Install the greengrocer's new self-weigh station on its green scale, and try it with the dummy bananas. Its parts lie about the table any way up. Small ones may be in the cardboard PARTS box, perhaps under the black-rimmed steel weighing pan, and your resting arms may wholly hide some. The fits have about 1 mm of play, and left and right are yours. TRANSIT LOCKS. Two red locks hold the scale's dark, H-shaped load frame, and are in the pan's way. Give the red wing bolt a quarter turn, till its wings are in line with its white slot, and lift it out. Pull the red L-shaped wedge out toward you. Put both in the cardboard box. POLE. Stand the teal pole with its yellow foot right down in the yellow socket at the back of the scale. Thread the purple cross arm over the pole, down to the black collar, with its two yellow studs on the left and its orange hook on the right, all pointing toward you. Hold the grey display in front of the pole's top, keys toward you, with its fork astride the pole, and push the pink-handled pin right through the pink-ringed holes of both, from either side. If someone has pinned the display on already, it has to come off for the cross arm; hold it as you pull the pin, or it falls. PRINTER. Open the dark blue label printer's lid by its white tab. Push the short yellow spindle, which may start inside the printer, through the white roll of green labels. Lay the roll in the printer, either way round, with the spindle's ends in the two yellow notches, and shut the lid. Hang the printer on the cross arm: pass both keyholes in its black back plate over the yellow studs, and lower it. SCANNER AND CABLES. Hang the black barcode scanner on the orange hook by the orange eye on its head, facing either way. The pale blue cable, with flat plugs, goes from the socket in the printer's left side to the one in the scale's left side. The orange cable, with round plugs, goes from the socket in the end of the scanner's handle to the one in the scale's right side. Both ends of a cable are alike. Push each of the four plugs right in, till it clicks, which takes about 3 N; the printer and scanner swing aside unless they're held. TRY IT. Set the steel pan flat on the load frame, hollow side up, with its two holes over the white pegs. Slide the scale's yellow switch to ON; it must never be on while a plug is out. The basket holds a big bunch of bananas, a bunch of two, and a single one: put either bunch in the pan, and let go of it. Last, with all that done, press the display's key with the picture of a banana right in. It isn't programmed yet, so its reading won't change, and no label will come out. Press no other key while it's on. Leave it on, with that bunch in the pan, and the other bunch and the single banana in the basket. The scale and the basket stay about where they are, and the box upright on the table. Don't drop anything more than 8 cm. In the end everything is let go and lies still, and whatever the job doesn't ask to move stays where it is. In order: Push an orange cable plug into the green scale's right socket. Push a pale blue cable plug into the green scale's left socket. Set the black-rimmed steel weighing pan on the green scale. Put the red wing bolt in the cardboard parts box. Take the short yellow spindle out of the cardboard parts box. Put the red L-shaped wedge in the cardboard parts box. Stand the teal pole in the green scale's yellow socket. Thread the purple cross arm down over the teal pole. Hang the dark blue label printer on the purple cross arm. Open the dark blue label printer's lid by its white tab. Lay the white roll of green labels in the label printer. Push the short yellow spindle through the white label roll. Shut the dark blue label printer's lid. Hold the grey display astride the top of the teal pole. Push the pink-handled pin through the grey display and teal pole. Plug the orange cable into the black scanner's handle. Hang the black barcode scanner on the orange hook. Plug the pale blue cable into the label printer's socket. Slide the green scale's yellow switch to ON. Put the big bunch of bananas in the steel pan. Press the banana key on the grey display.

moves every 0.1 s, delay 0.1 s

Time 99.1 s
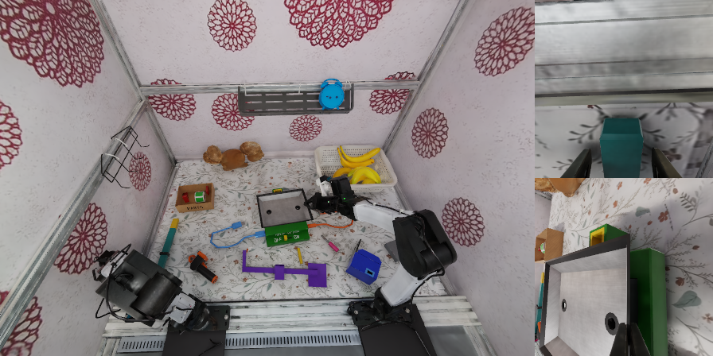C549 R539691381436564543574566513002 L392715304501600502400501505040

L500500500499500500469
L500500500500500500478
L500500499500500500478
L500500499499500500478
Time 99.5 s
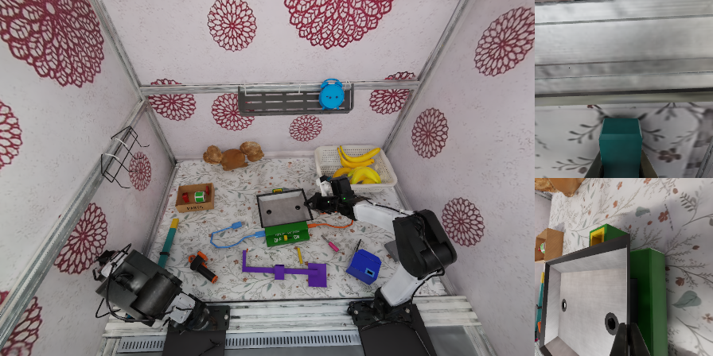C549 R539691381436564543574566513002 L392715304501600502400501505024

R500501500 L500489500
R500503499 L500479500
R499503499 L500478500
R499503500 L499474502
R499501502 L499474504503500501490
R500501502 L500474505504500500490
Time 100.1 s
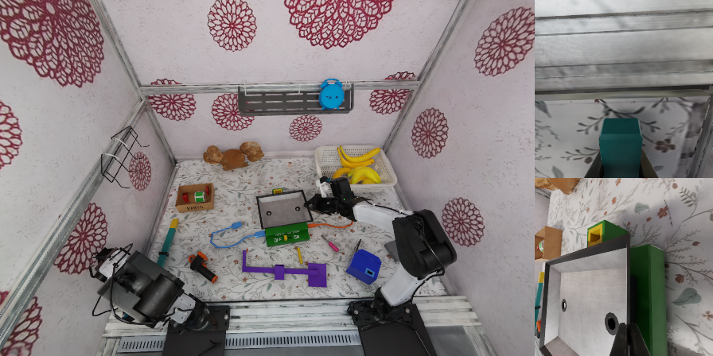C549 R539692380436564542574566513002 L393710303501600498400501505024

R500502502 L500476505504500500490
R500502502 L500479505504500500490
R500504502 L500484505504500500490
R500506502 L499488505504500500490
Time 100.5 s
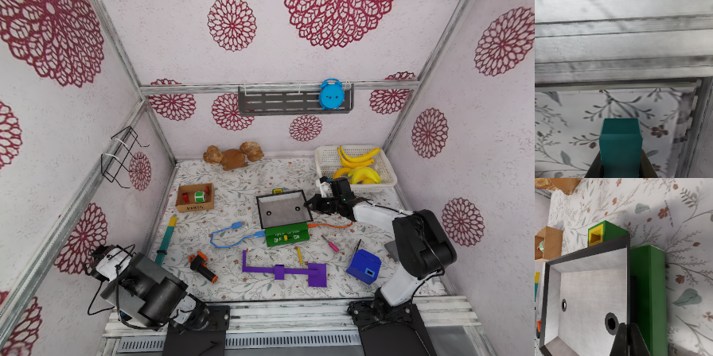C549 R539692380436564542574566513002 L393707303501600498400501505024

R500509502 L499489506504500500490
R500512501 L497490507504500501490
R500512501 L497490507505500501490
R500508502 L496490507505500501490
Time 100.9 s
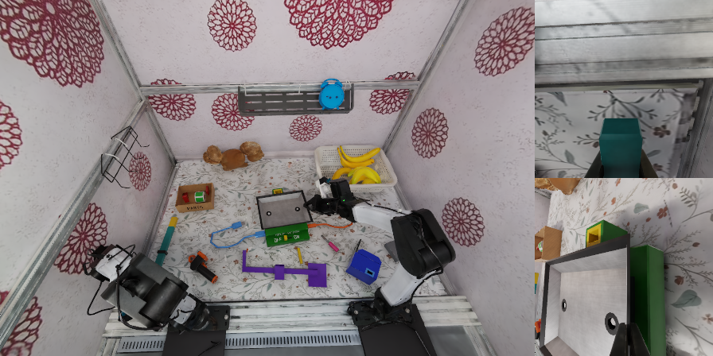C549 R539694380436564543574566513002 L393706302502600498400502505024

R500507501 L497491506504500501490
R501506500 L499494505503500501490
R501505500 L501497503
R501505500
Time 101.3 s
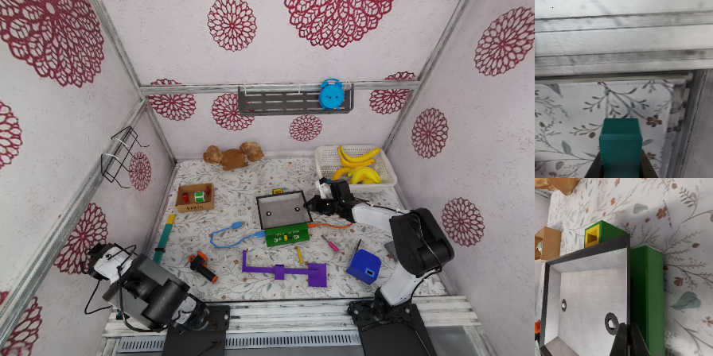C549 R539694381436563543574566514002 L392704304500600500400500505024

R501505500
R501505500
R501503500
hold
